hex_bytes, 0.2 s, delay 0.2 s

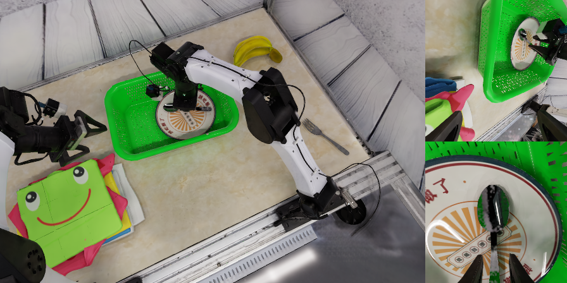R -87 765 440, -7 99 8, 7 -7 99, 28. L -310 641 267, 55 77 31, 67 -63 39, 87. Camera 809, 0 93 38, 100 0 0

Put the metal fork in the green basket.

8037FD80A8067F8801AD6800800800800800800000
